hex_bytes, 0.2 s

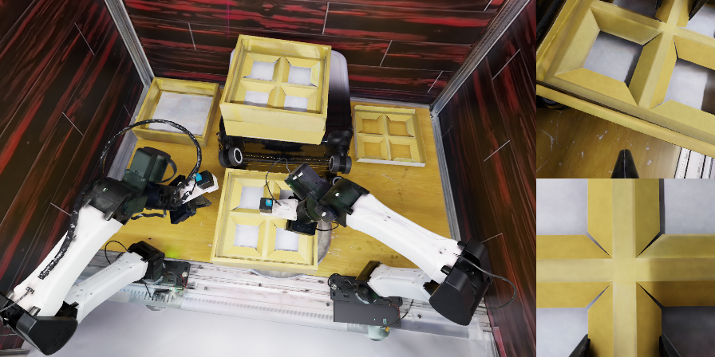R 66 762 271, -38 92 11, 12 -7 99, 46. L -148 704 294, 68 71 18, 26 0 -97, 0. Camera 914, 1 89 46, 100 -1 0

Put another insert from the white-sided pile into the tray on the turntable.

7DB80983E84084C82693D800800800800800800FFF
